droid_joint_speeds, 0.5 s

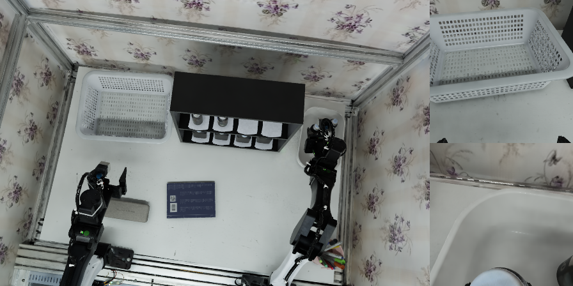R joints -13 133 92 5 -21 -15, 605 -370 62, 81 20 -55, 23 -97 -1, 35. L joints 0 43 30 -11 1 0, 297 301 195, 91 0 -42, 0 -100 0, 74. Camera 157 -62 1481, 22 4 -97, 20 -98 1

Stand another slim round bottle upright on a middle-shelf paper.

[0.03, -0.54, -0.51, 0.04, 0.19, 0.05, 0.68, 0.00, 0.00, 0.00, 0.00, 0.00, 0.00, 0.22]
